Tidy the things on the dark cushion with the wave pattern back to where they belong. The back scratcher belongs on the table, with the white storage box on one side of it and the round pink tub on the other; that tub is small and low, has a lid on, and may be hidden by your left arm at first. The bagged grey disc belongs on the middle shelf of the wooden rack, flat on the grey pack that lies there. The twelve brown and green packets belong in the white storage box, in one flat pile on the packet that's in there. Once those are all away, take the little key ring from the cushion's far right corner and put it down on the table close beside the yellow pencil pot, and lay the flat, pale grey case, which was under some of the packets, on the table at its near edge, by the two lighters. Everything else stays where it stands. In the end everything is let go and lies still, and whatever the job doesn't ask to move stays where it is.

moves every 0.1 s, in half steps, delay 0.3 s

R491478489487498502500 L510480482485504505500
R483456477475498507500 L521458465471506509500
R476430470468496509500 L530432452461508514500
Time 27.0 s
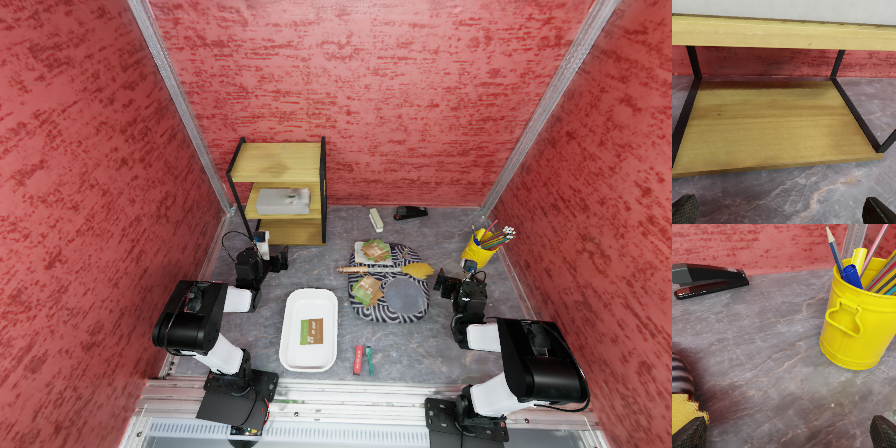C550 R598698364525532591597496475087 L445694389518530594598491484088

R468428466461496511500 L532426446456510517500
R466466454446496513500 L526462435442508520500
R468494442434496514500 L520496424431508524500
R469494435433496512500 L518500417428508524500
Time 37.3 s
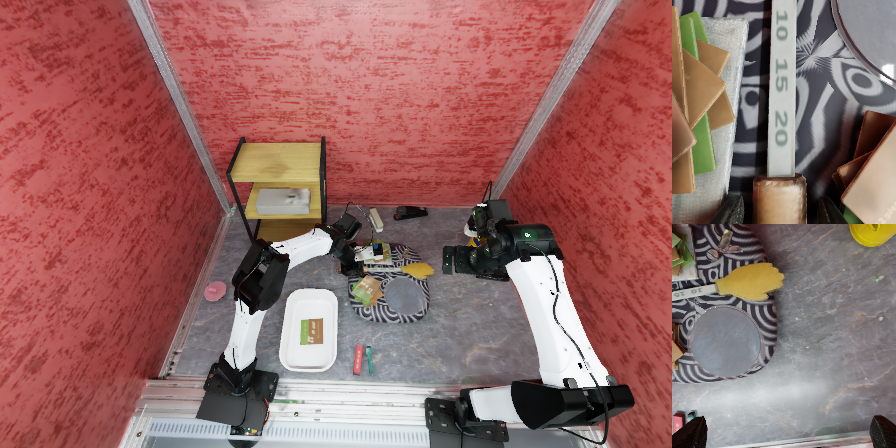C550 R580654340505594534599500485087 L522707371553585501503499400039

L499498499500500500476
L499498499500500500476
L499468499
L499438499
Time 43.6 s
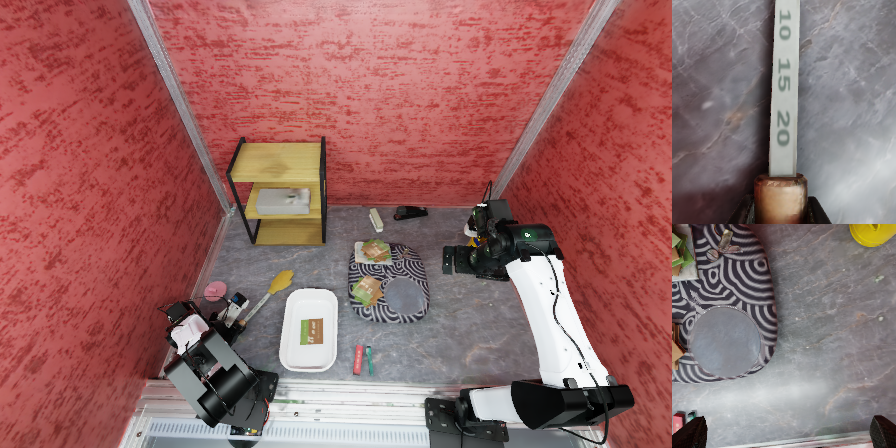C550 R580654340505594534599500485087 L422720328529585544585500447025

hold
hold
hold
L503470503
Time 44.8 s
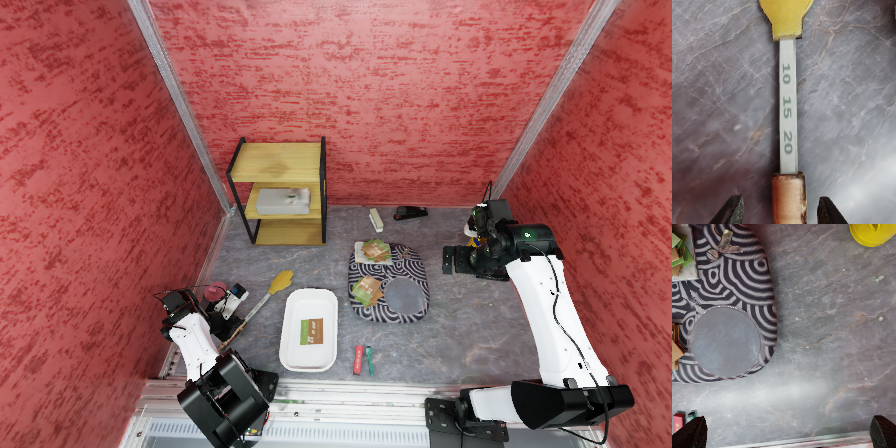C550 R580654340505594534599500485087 L425706330527584548581507442038

L566468534515512498500
R493508505497488497460 L563466540520512499500
R489516509497478495460 L564466546521510500500
R485522514495472493460 L558468546521508500500
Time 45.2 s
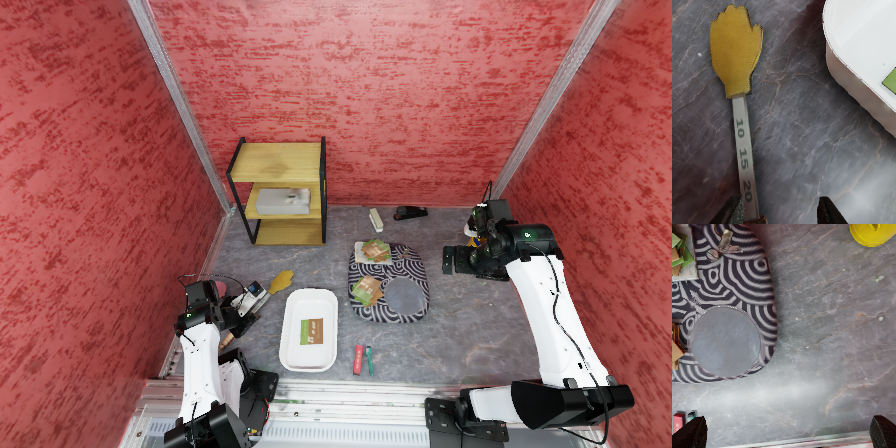C550 R580654340505594534599500485087 L438701332535580548571510431038

R483532517493466493460 L561466549524508500500
R481540518490462494468 L563462553527506500500
R483542519490464494487 L563460553528506501500
R480544520490462494500 L567460554528506501500
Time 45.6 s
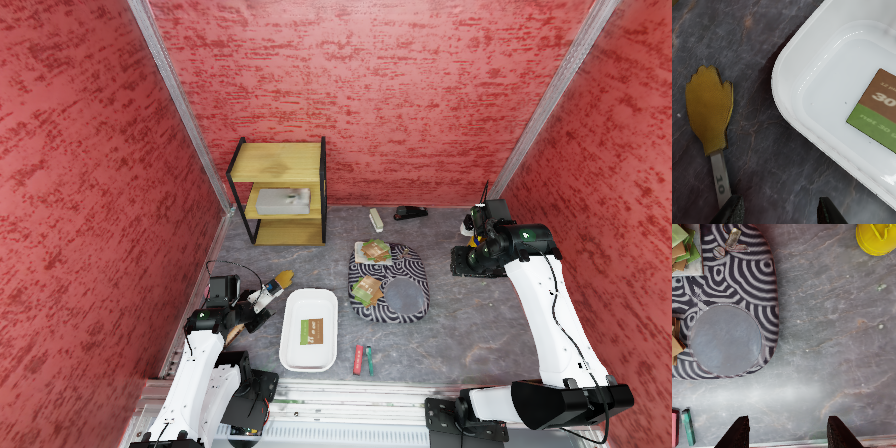C550 R579654341504594535600498493030 L450697335542577548561515422038

R480542520490460494500 L571460553531506504500
R480540517490462494500 L567456551531504501500
R481542518490462494500 L572450551536504502500
R480544517488460492500 L578444551540502501500
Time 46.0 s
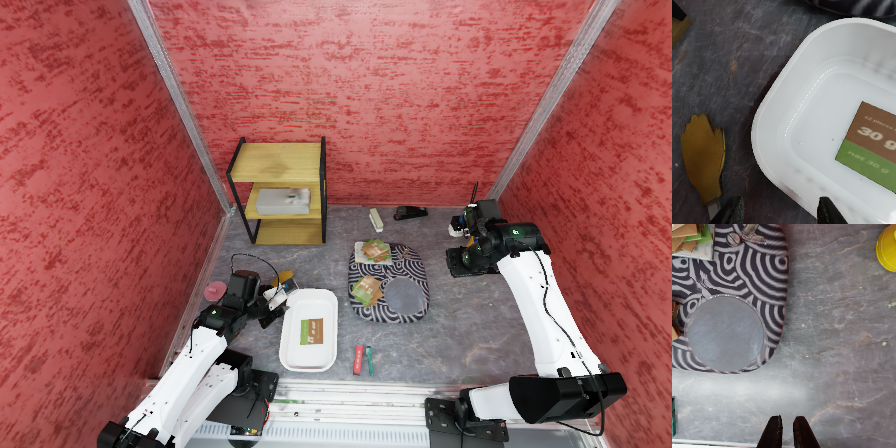C550 R577658343501595532599495510005 L461695338546574549551523417038

R481542515490464494500 L578444545540504501500
R478544515488462495500 L582442543541500499500
R478544515488460495500 L584442540543498500500
R481542512488462495500 L583440536541498499500
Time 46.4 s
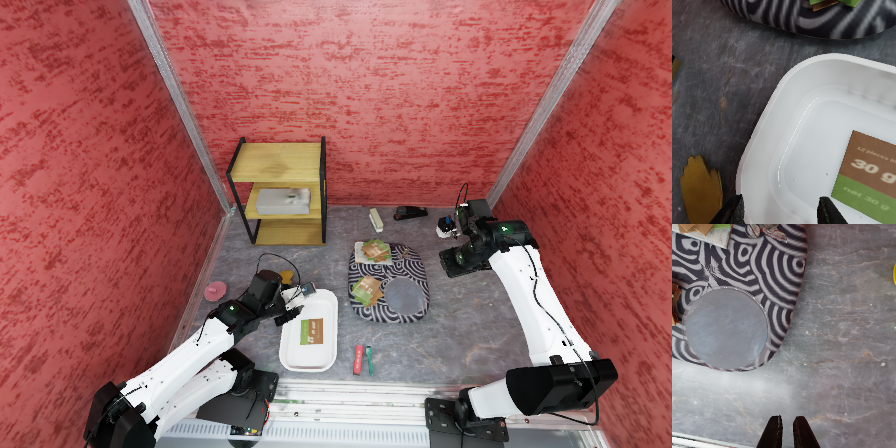C550 R574662346499596530596492527005 L472695339546573550540533414038

R480544514488462495500 L587442532542496498500
R478544513488460495500 L588446528544494499500
R479542511488462495500 L588450522541494499500
R479544511487462494500 L589450518541492499500
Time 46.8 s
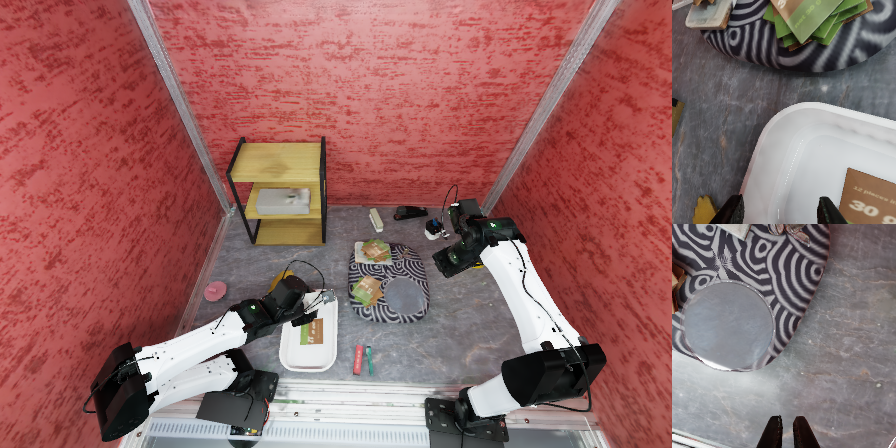C550 R572666348497596526590490544005 L484695339545571555530546416038

R479544511487462494500 L591450515544490499500
R481540510488464495500 L590452510542490498500
R481538512490462494500 L590456508542488498500
R480536514491460495500 L591456506544488499500
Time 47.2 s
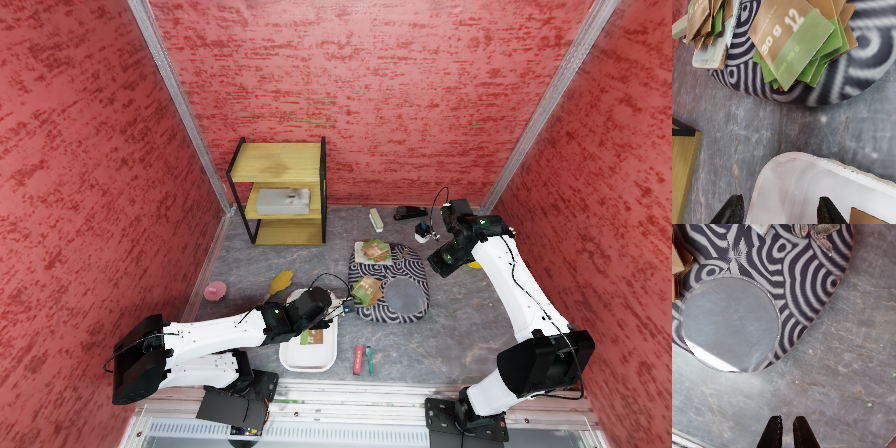C550 R569670350496597523580489559005 L496695338541566563520561423038

R480534514491462495500 L589456502540490498500
R480534514491462495500 L591458498541492499500
R480534514490460496500 L590460495541492502500
R480532514490462496500 L589464493538492502500
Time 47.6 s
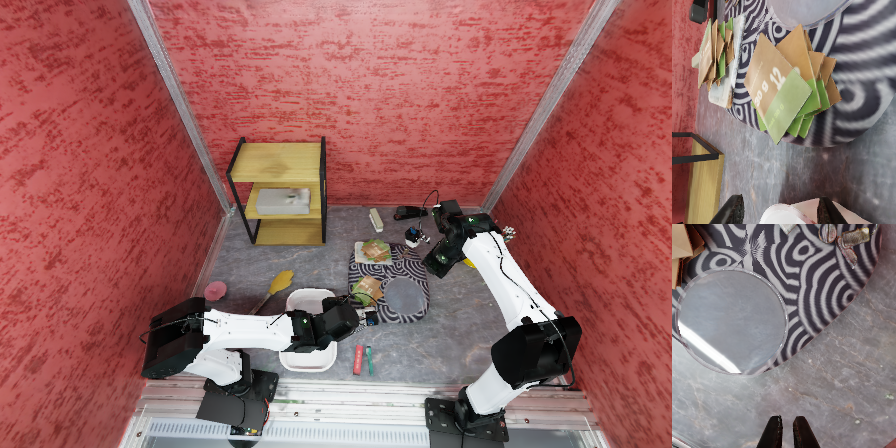C550 R567675352496598518569489572005 L508695336537559572512574434038

R480534514490462496500 L589470491540494503500
R478536513488460495500 L587470489541494505500
R481534510490464496500 L583472488539494505500
R479536511488462495500 L587476484537496506500
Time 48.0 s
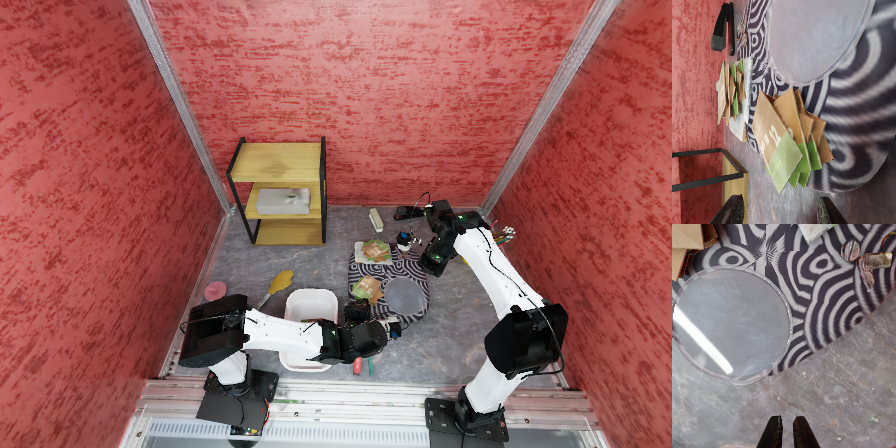C550 R565679355496599515555489583005 L522694333534550580504584446038

R479538508488460495500 L588478482537496506500
R482534508488462495500 L576482484534496504500
R481536507487462494500 L564498485528494501500
R483536507488462492500 L550508489523494499500
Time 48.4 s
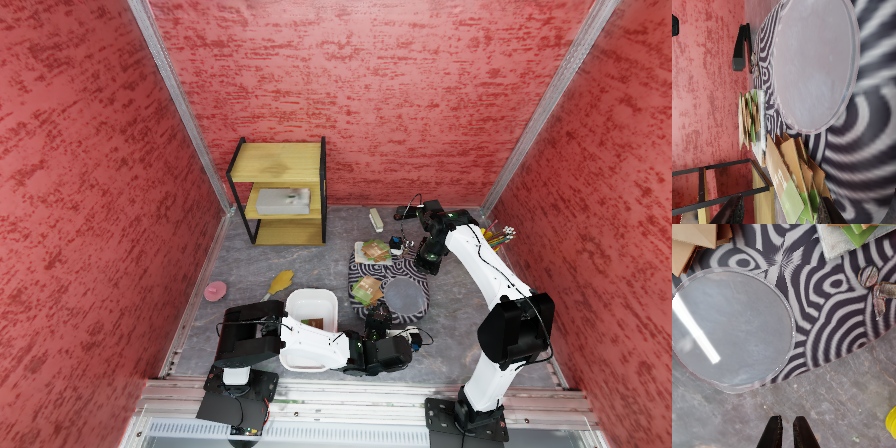C550 R562682357497599512540490591005 L534694331531539586495592460038

R485536505488464492500 L546510490520494496500
R490534499487468494500 L538514491515496492500
R494530500488474492500 L529512491511496488500
R497526500490478494500 L524508492508496485500
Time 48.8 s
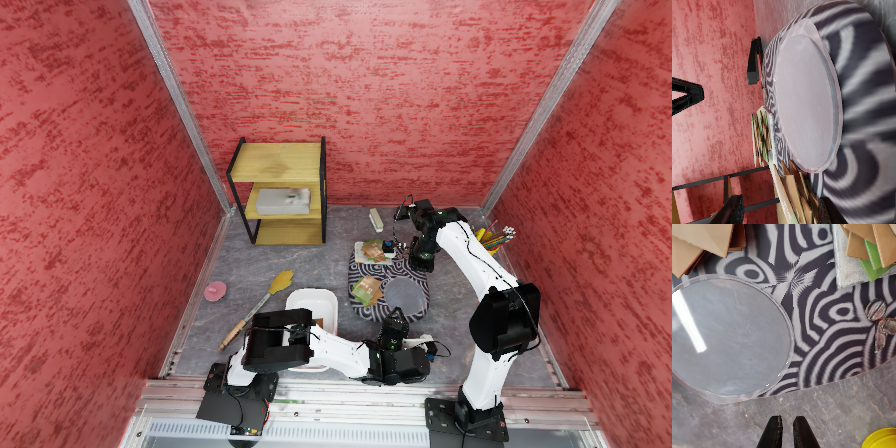C550 R559686360497600509523492597005 L543697329529532590488595471038

R497524497490482494500 L522504493508494485500
R498524496490484494500 L522502493506496484500
R498524496490484494500 L521504492505496486500
R498524496488486495500 L519506490506496487500
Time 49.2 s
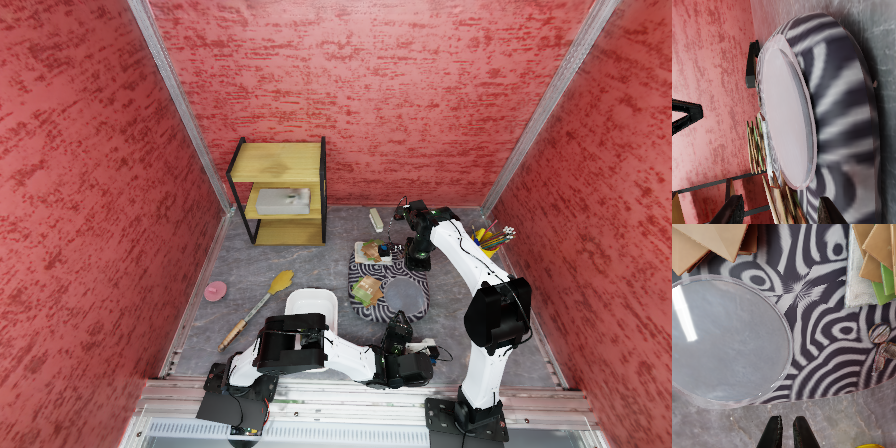C550 R557688362498600508511493599005 L546702329529530591486595474038

R498524496488486495500 L519508490506496487500
R501522493490490496500 L518504492506496487500
R502520489490492496500 L515498492504496487500
R502518489490494496500 L515490492505496486500
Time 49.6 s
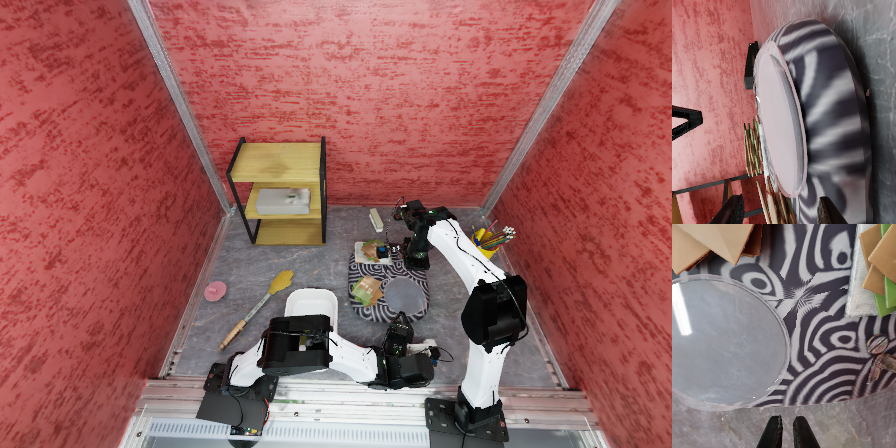C550 R556689363498600507505493600005 L547704329529529591486596474038

R502518489490496496500 L515490492505496486500
R502518489490496496500 L512492492504496487500
R502518489490498496500 L512492492505496488500
R502512489493498496500 L509492492505496488500
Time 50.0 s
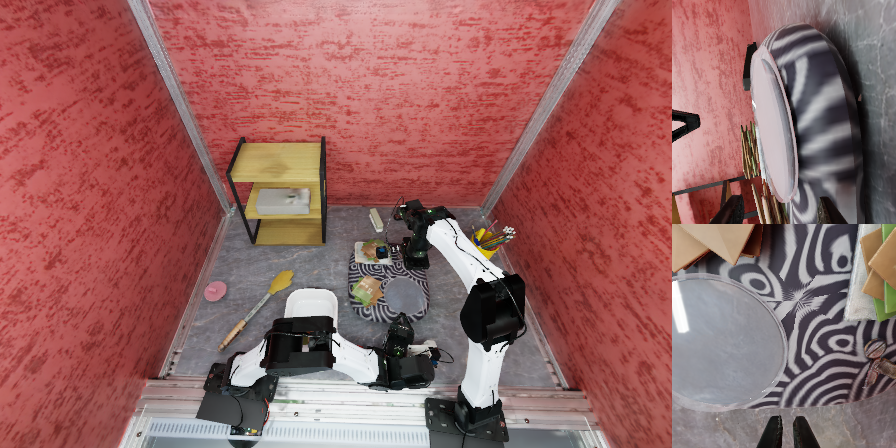C550 R556690363498600507502493600005 L547705329529529591487596474038

R502506491 L505496497502496491500
R502500494 L501498499501498493500
R503500497
hold
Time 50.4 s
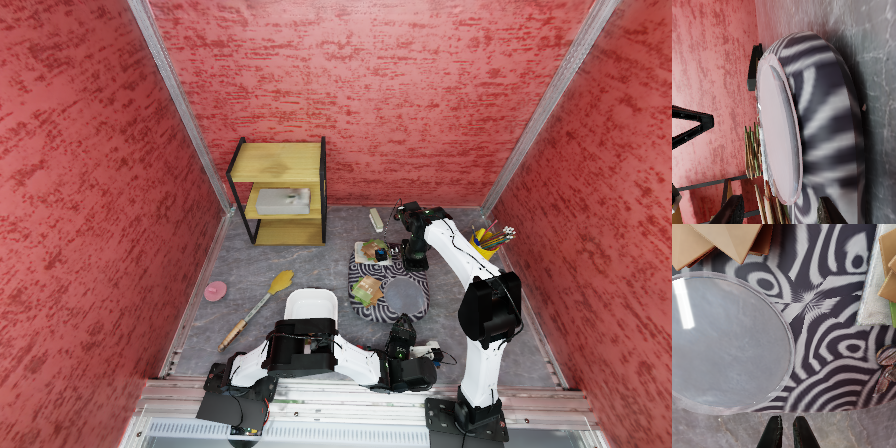C550 R556692362500600504500496600005 L549704328529526592490597476038

hold
L499504501
L497504500
L497504500
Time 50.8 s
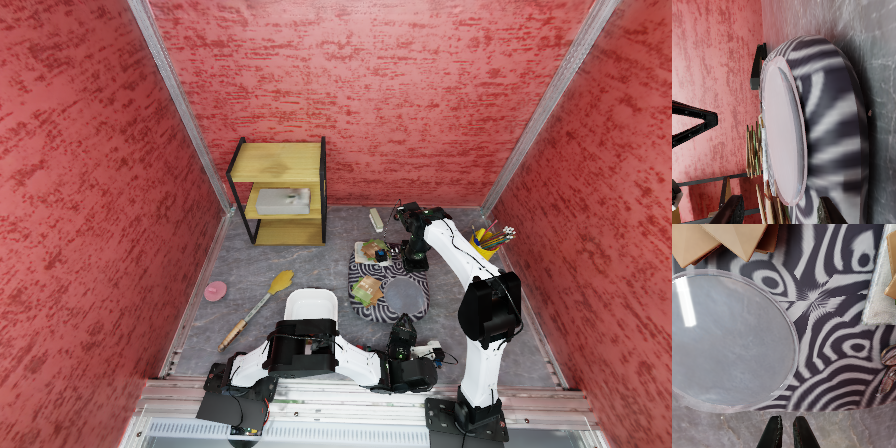C550 R556692362500600503500497600005 L549704328529525592494597476038

L497504500
L497504500
L497504500
L497504500
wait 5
R494520513 L503504508
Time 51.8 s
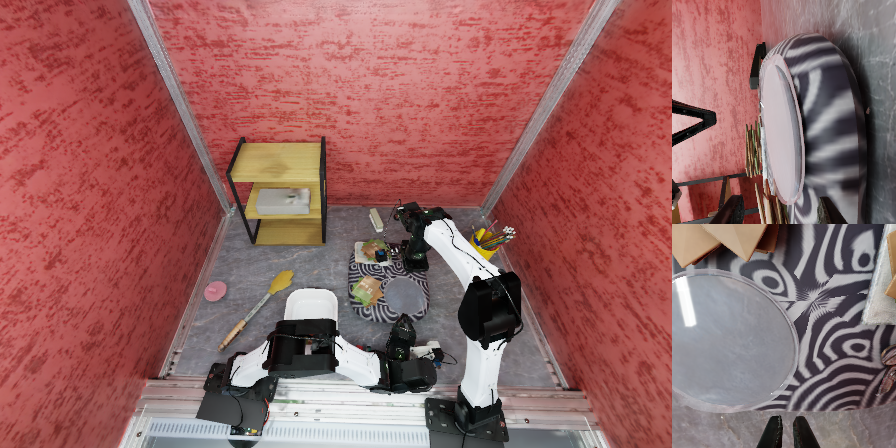C550 R556692362500600503500497600004 L549704328529525592493597476038

R487538526 L506508514
R487536526 L506508511
R485540529 L508514512
R483532531 L507516517
R482530532506502502500 L507514519
R485522526 L505510515
R487520521 L505506510
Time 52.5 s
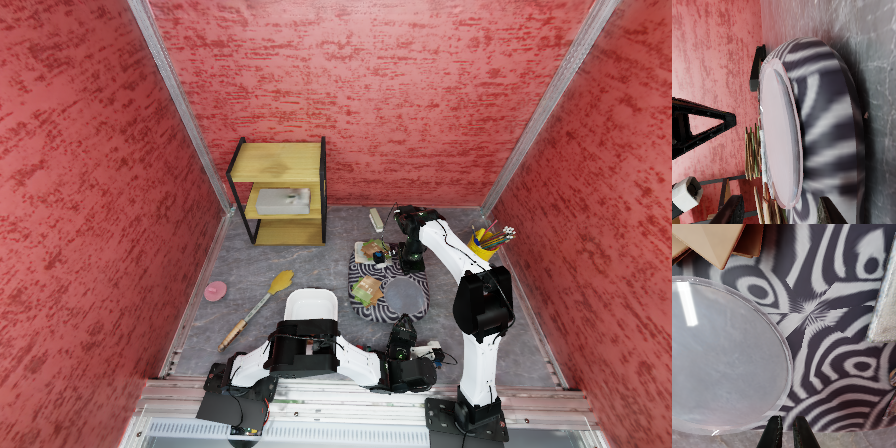C550 R556698364501600500500500600004 L549705328530524592493597476038

R490516515 L506504505
R489518512 L504504504
R492524506 L503506505
R493528502 L503506505
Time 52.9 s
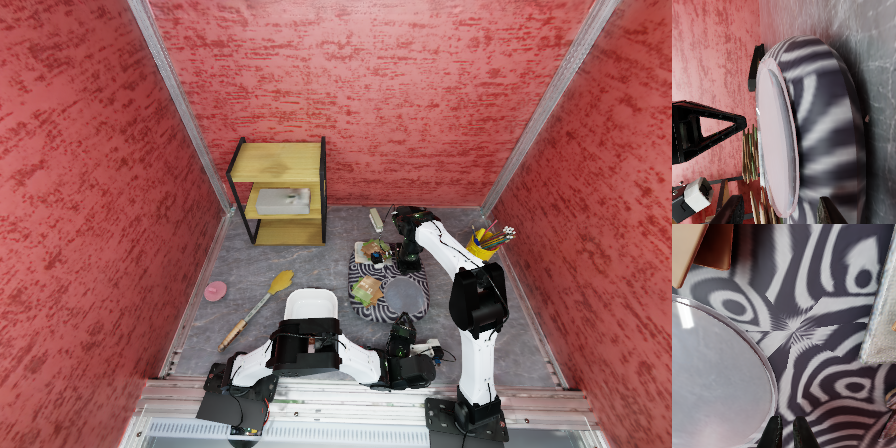C550 R555702367501600501500499600004 L550706330529525592493597476038

R493530502 L503504505
R493530502 L502502504
R493526502
R493520499
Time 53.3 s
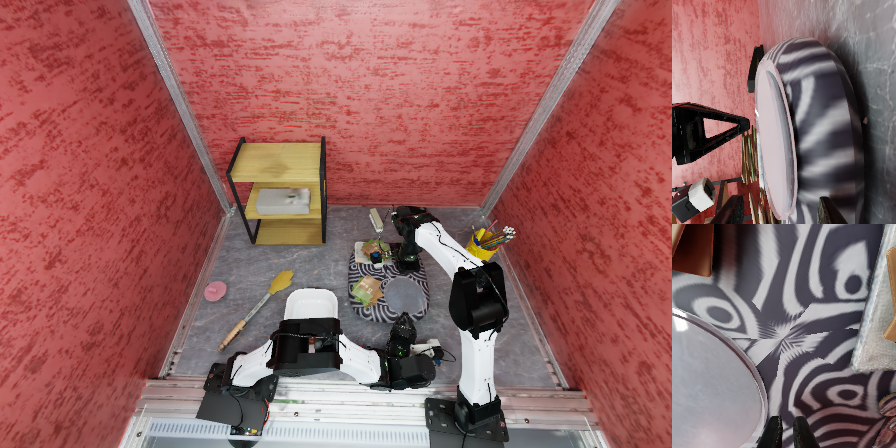C550 R554704368500600503500497600004 L550706330530525592493597476038

R493514499
R493512499
R494512498
R494510498
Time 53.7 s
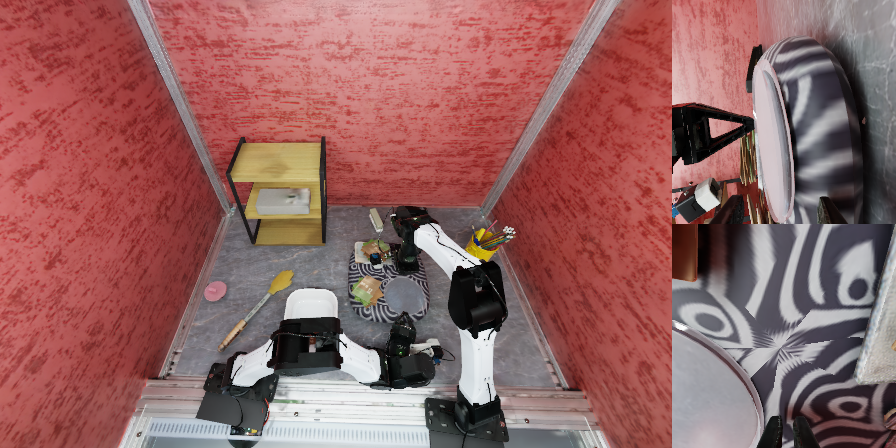C550 R554706368500600503500497600004 L550707330530525592492597476038

R496510496
R497508497
R499504499
hold
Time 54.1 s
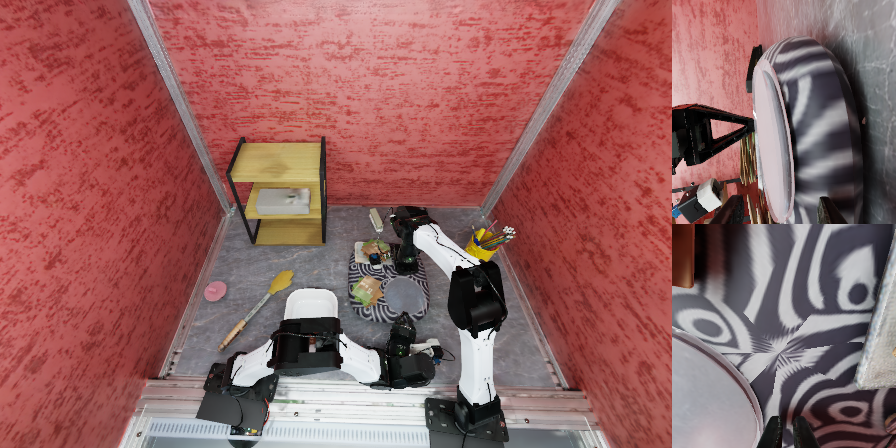C550 R554707368500600503500497600004 L550707330530525592492597476038

hold
hold
hold
R500498500500500500540
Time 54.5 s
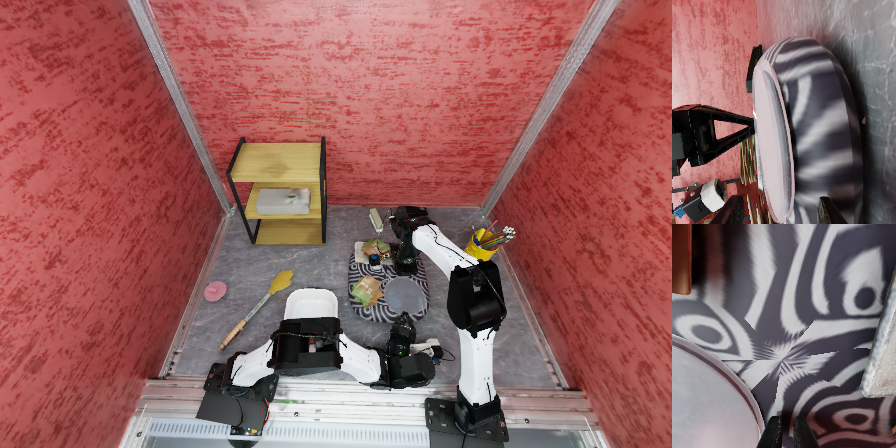C550 R554708368500600503501497600004 L550707330530525592492597476038

R499498501500500500540
R499498501500500500540
R499498499500500500524
R499498499500500500514
hold
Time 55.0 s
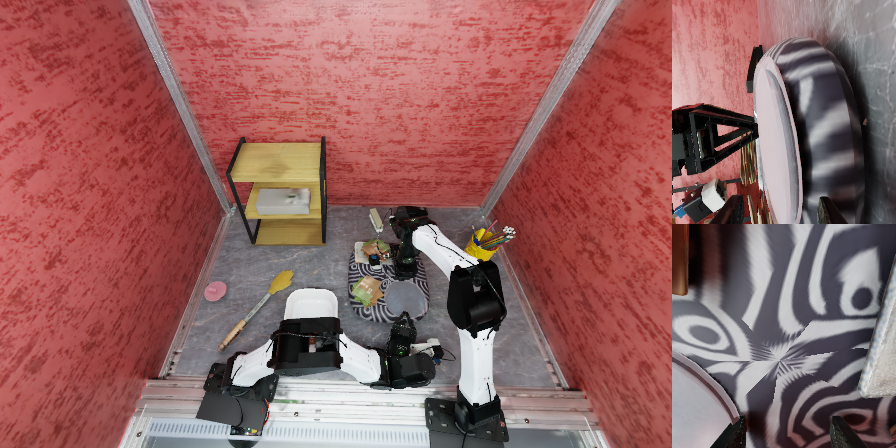C550 R553708368500600503501497600047 L550706330530525592493597476038

hold
hold
hold
hold
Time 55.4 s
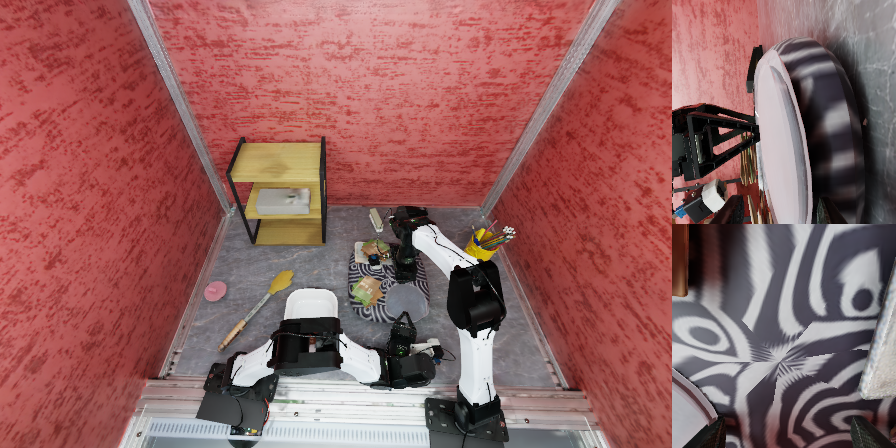C550 R553708368500600503501497600066 L550706330530525592493597476038

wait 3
R503470500 L501494499503500500485
R503442500 L503490500506500500485
R511420488 L504484498508500500478
R521412473 L504480498510498498485
R526428464500500500500 L501482499510498498492
R527416460 L500480500510496498490
